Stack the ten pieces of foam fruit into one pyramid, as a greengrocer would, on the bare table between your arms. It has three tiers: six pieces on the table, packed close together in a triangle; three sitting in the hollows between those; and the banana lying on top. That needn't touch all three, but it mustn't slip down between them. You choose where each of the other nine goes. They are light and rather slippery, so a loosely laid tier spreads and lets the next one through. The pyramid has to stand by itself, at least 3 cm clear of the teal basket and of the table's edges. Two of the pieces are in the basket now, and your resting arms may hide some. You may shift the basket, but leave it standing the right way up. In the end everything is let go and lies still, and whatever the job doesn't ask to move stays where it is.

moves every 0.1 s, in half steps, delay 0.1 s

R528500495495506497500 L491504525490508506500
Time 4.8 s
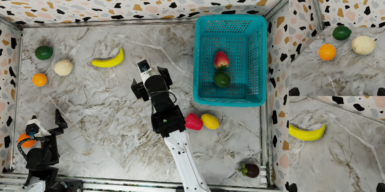C582 R478674287464564568590505543094 L372683252473522594596509525094

R553498491490512494500 L481508551479518513500
R577496486485516494500 L472510574470526517500
R589486484483520493500 L478516580466534520500
R590472482486520492500 L490528575461542520500
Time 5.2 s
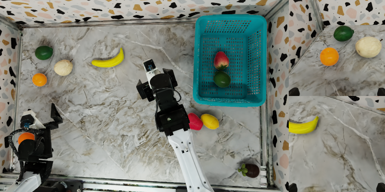C582 R485678285469570564592506538094 L366682260476527593597515521094

R586462482488520493500 L495536570460544519500
R583454482490520494500 L493536570461546517500
R584450485491522492500 L493532570463548516500
R587454484490522494500 L490530568465548513500
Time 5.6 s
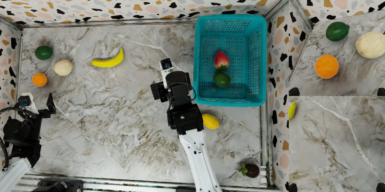C582 R499679283478578559596506528094 L362685273488542590597525501094

R588456483488522493500 L491530566466548511500
R589460481488522493500 L492530564468548507500
R588460478486522492500 L493530562469550506500
R586464477485522494500 L492530560470550504500
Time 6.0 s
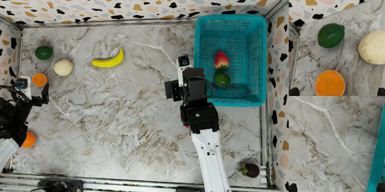C582 R512677281486583554598505517094 L357687287503554584594528478094

R586466477485524494500 L491530557471550502500
R586472477482524495500 L491530552473550499500
R585482474481524494500 L492532551474548497500
R585488474478524494500 L492532546476548493500
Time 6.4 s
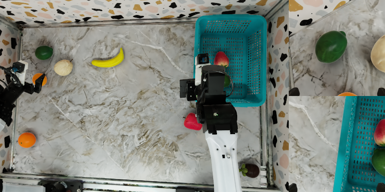C582 R525672279494587549600504505094 L352689301519563576586527457094

R586502473474524497500 L493532544475548491500
R558508478479516497500 L504528518481538489500
R554508477479516497500 L508528511482534487500
R547504478480514498500 L511526504480532487500
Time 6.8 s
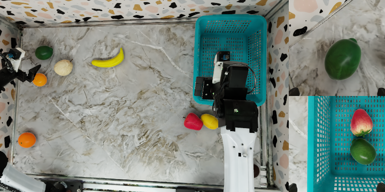C582 R538671277500591542600503493094 L348692312532567567577523440094

R548498483483514497500 L504520521485530487500
R539500483488510498500 L507520504486524488500
R536502481488510498500 L513522480486516488500
R529504484488508498500 L518520469485510489500
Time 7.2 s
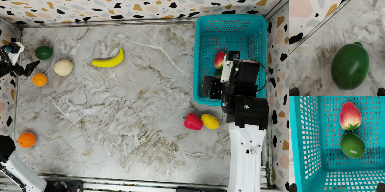C582 R544671275502593537599502487094 L347693318540569560570519431094

R529500489488508498500 L515510477491508491500
R528500491489508499500 L512506484495506493500
R527502488489508499500 L511504488497506494500
R526502487489508499500 L508504491497504494500
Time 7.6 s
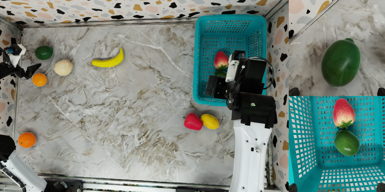C582 R547670274503594534599502484094 L348694315543570557569515429094

R525502489489508499500 L504504493
R522502489492506498500 L501502498
R517502491492506498500 L498502499
R512502491492504498500
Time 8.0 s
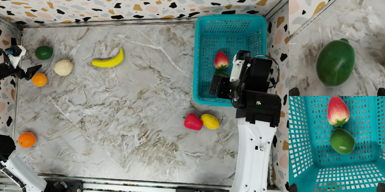C582 R550670274504595532598502482094 L349695314546570555568512428094

R508500493494502499500
R508502493 L498502503
R508502493
R507502495
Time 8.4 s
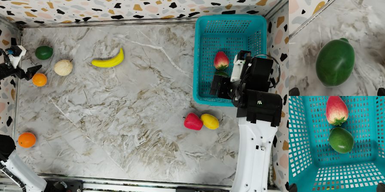C582 R550670273504595531598502481094 L349695314546570555568512428094

R506502494
R505502496
R502500497
hold
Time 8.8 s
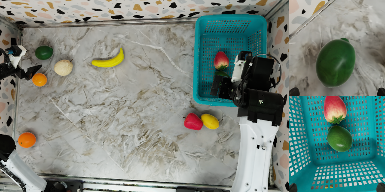C582 R551671273505596529598501480094 L349695314546570555568512428094

hold
hold
hold
R503514506497486498493
R507526513493472496493
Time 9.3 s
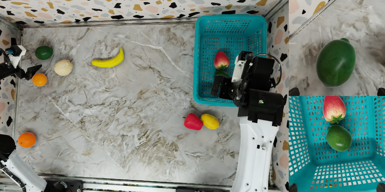C582 R551671273505596529598501480093 L349695314546569555568512428094

R509538517490460494495
R509544517489452496500
R507542513488448498500
R504538514489446499500
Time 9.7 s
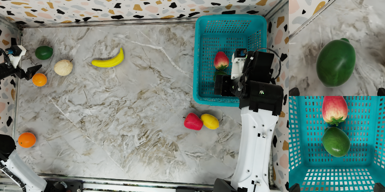C582 R554677275504597524600497496087 L349695314546569555568512428094

R499538513490444501500
R498540512490444501500
R497538510491446504500
R494534506491450504500
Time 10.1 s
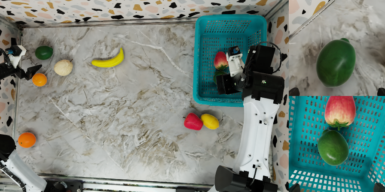C582 R556683279501598520598495519087 L349695314546569555568512428094

R494528503493458505500
R489516499494468506500
R488514498496474507500
R489514499496476507500
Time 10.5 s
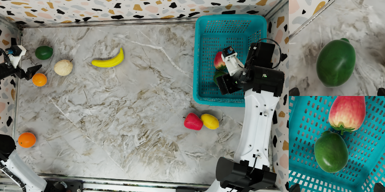C582 R557687280498599517593495536087 L349695314546569555568512428094

R490518501496476507500
R492520502493474508500
R491522500493474508500
R489516496493480508500
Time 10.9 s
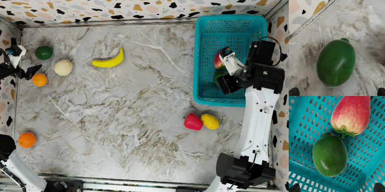C582 R558689282497599516589496545087 L349695314546569555568512428094

R487510490495486509500
R487504490496490507500
R486502492498494508500
R486502492498494508500
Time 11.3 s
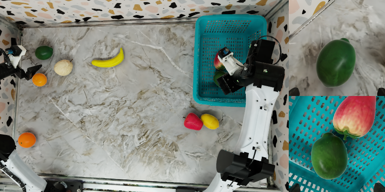C582 R558690282496599514587497550087 L349695314546569555568512428094

R488502493498496508500
R490502494499496506500
R491502495
R496502495
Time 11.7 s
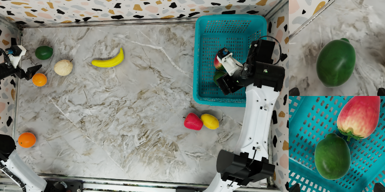C582 R557690282493599514586499551087 L349695314546569555568512428094

R496504495
R497502496
hold
R502494501
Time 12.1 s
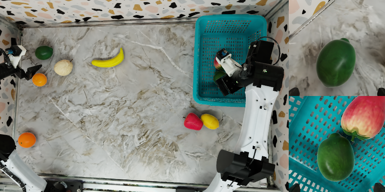C582 R556692281492599512586501552087 L349695314546569555568512428094

R502494501
R501492503
R501492503
R503490504
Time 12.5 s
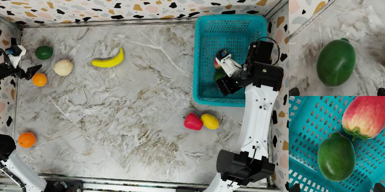C582 R556692280492599512586501552087 L349695314546569555568512428094

R503490504
R501490503
R501490503
R499516506
R495536509501498498500
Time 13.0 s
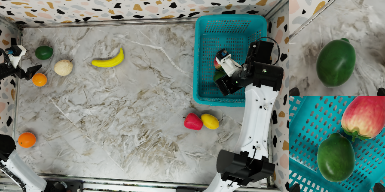C582 R556692281492599512586501552087 L349695314546569555568512428094

R493544508
R494544510
R498542512
R496542511501498498500
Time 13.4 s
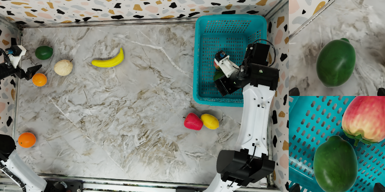C582 R557698281492599512586501552087 L349695314546569555568512428094

R494538510
R495534509
R494534506
R491538504
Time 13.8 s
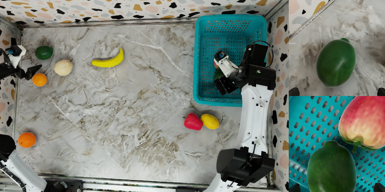C582 R557700282492599514586499552087 L349695314546569555568512428094

R490542501
R490544501
R490542501
R491538500495498502500
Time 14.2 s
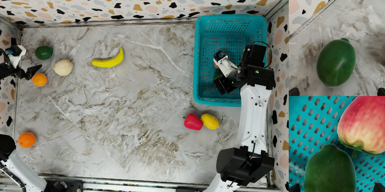C582 R557702283493599515585498552087 L349695314546569555568512428094

R492538498493498501500
R491536495493498501500
R491536495493498501500
R491536495492498502500
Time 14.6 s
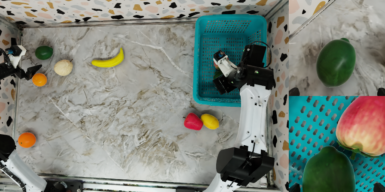C582 R557702283493598516585498552087 L349695314546570555568512428094

R493532496493498501500
R495526497495498502500
R497516498
R500504500
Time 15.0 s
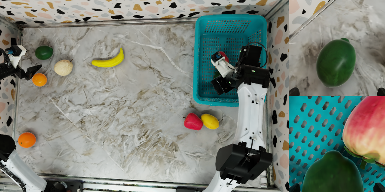C582 R556706283492599513585500553087 L349695314546570555568512428094

R500500500
hold
R501500498500500500493
R501500498500500500493
R501500498500500500486
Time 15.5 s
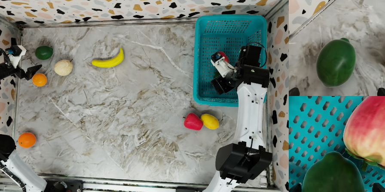C582 R556706283492599513585500553082 L349695314546570555568512428094

R501502498500500500486
R501500498500500500486
R501500498500500500486
R500498500500500500486
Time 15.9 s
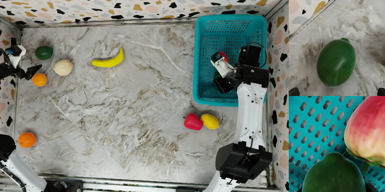C582 R556707283492599513585500553062 L349695314546570555568512428094

R500498500500500500486
R500498500500502500486
R500498500500502500486
R500498500500500500493
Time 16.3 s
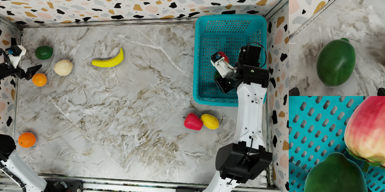C582 R556707283492599513585500553052 L349695314546570555568512428094

R500498500500500500493
R501476498500502500493
R501458498
R502430497
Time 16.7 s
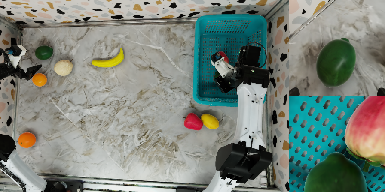C582 R556707283492599513585500553052 L349695314546570555568512428094

R504408497
R504398493500506500490
R503398486497512501490
R502402480500518500490
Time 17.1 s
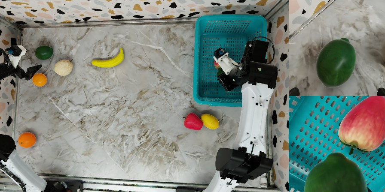C582 R556694284493598516585498553052 L349695314546570555568512428094

R500416475500522500490
R501422470502524501490
R505400480513526498490
R509374489524526495490
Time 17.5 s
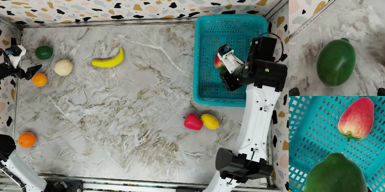C582 R555686283492599515588500547052 L349695314546570555568512428094

R508356493530526492490
R498356487530524492490
R487368481526522494490
R463402468514516499490
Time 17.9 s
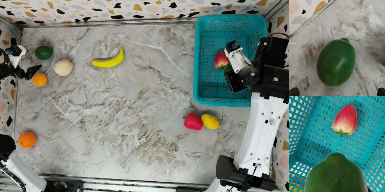C582 R556671281496597525593494536052 L349695314546570555568512428094

R442432461502512501490
R425464453494508503490
R421482453490506501490
R425490449487508502490
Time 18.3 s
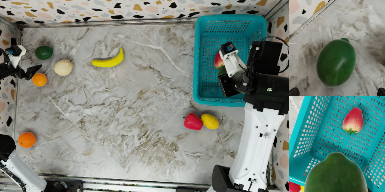C582 R546664277496597524594496533052 L349695314546570555568512428094

R431484455489508499490
R435484457489508499490
R434486454489506499490
R433488451494506499490
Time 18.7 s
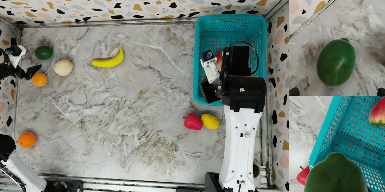C582 R533668270494599514594501534052 L349695314546570555568512428094

R432488450
R431486455506504497490
R432482466514504496490
R433486476515502497490
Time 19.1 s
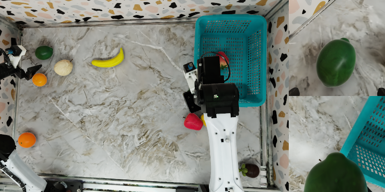C582 R521671261494600505594504535052 L349695314546570555568512428094

R435490477515502497490
R435492477514502499490
R433492476514502499490
R432490478516502500490
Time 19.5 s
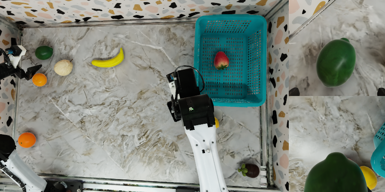C582 R509674255495600505592503538052 L349695314546570555568512428094

R430492477516502500490
R431494475515502502490
R433494476513502501490
R432494478513502501490
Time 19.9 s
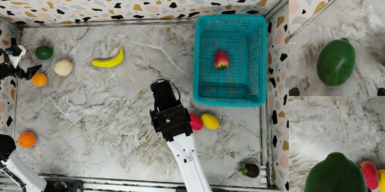C582 R496677249495600506591502542052 L349695314546570555568512428094

R432492478515500502490
R431494475514500503490
R431492475514500503490
R430492477514502503490
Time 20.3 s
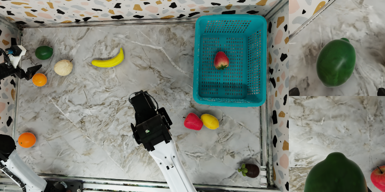C582 R484681242495600506589502546052 L349695314546570555568512428094

R428494478514502503490
R430500477514502503490
R432504478511502504490
R455500491510504503490
